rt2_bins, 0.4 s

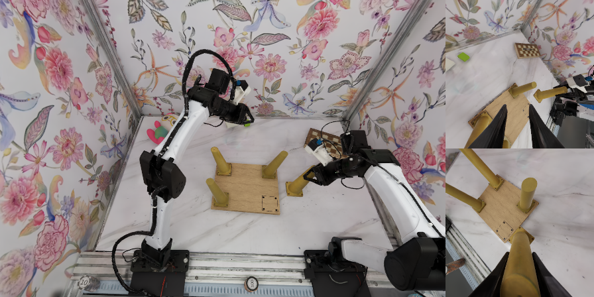R 247 -227 187, 31 47 -83, 57 -79 -23, 35. L 418 -8 299, 24 -73 -64, -63 -62 47, 34. Camera -148 75 858, 61 1 -79, 0 -100 -1

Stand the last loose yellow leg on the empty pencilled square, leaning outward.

0 117 160 122 128 121 125 191 128 128 128 128 128 128 164
